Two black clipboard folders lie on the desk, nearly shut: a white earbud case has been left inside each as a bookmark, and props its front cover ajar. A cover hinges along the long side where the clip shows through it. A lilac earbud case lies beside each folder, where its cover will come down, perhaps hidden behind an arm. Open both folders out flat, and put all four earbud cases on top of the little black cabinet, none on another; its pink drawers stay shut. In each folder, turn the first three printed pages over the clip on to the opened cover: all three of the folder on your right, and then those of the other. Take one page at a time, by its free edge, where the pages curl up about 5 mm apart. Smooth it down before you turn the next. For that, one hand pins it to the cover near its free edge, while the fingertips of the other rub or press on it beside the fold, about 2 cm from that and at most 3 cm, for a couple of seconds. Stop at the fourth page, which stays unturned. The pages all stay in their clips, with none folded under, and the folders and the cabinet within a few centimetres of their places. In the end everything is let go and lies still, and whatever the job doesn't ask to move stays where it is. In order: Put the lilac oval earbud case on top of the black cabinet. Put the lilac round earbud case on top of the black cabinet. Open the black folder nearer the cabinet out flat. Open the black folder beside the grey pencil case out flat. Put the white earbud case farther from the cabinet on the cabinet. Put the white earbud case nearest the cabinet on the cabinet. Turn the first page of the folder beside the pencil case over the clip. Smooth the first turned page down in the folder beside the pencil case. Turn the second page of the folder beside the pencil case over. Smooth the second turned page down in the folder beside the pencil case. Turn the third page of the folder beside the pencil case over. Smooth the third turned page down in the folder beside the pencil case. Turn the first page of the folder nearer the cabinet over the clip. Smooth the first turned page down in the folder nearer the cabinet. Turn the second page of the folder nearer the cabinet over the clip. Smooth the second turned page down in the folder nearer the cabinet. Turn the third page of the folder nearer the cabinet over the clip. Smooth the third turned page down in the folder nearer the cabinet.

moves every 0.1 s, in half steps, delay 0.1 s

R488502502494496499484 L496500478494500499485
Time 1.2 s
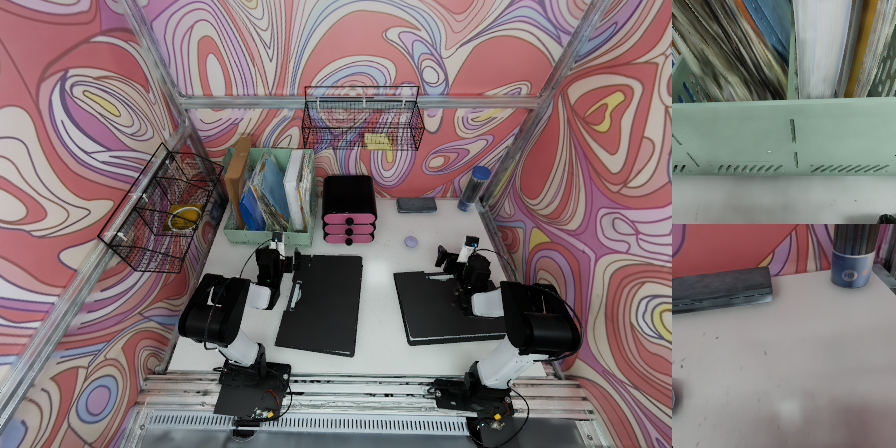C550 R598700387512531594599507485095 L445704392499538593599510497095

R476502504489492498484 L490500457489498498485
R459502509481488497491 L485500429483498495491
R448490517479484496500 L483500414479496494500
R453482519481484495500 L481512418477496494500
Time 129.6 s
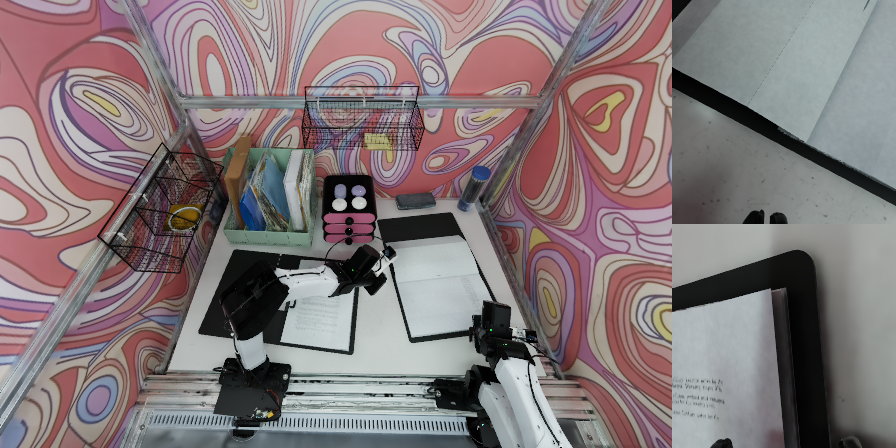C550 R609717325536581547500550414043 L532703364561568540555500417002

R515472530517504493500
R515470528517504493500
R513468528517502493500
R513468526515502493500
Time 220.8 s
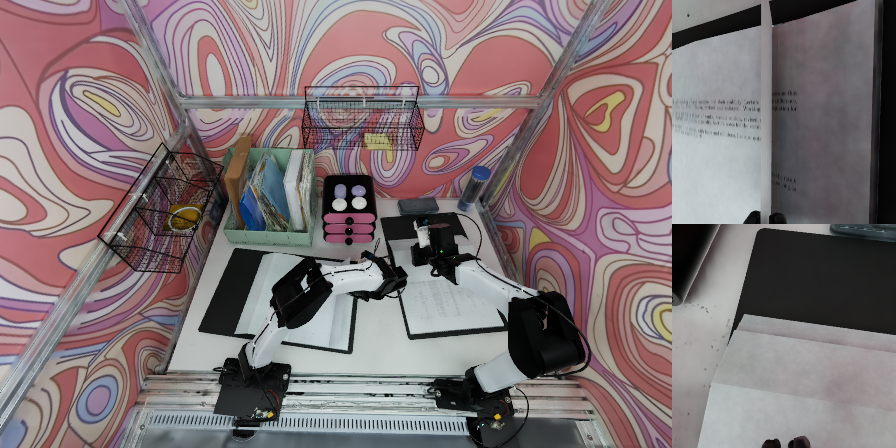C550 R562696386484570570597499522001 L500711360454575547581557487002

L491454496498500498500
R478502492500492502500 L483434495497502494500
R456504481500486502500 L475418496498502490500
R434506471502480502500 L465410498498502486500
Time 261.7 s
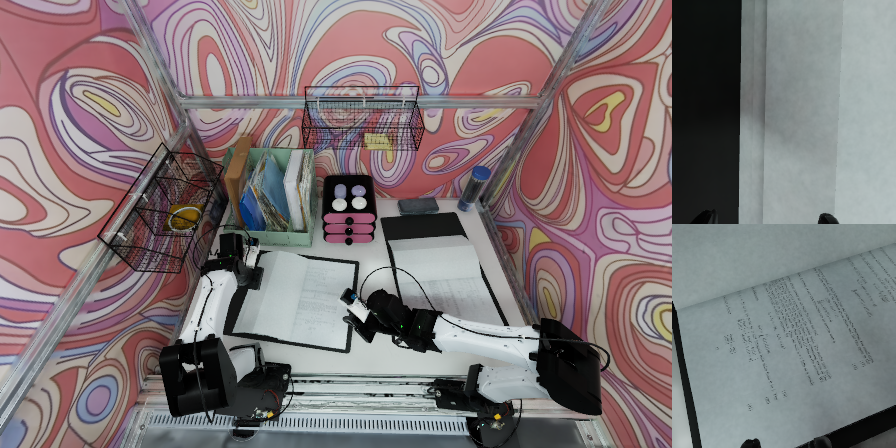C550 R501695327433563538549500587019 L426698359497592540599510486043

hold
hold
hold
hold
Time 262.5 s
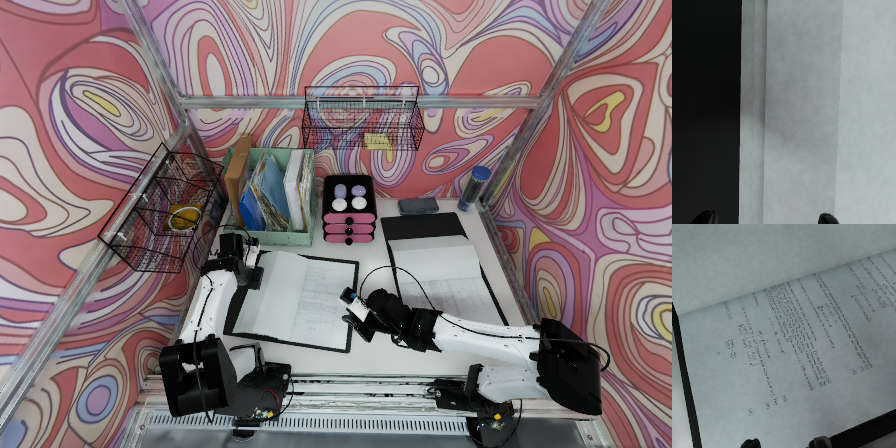C550 R501694328432563538549500587019 L426698359497592540599510486043

hold
hold
hold
hold
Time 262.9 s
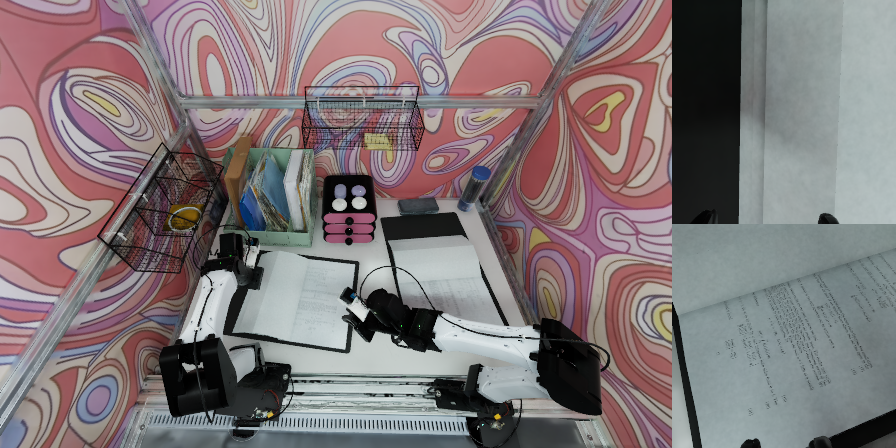C550 R501694328432563538549500587019 L426698359497592540599510486043

hold
hold
hold
hold
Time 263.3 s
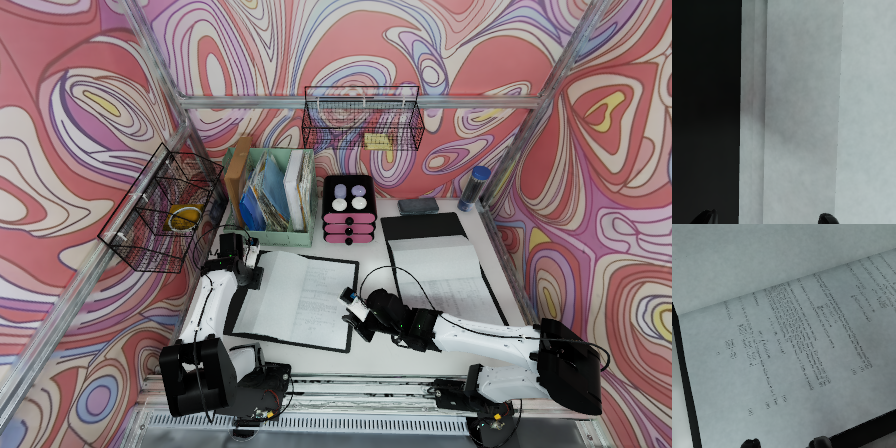C550 R501694328432563538549500587019 L426698359497592540599510486043

done
